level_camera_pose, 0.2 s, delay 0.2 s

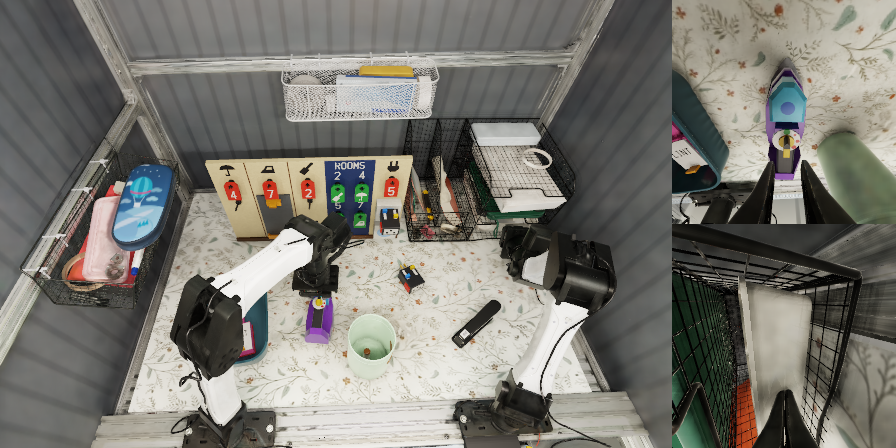R 519 866 640, 10 40 91, -1 92 -40, 0. L -58 770 377, -1 100 -2, 100 1 -6, 24. Camera 900, -1 79 61, 100 2 0
R630716410510540591499592460000 L485692344499600498600501494024

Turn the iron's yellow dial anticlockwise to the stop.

L485690344500600498600500494024
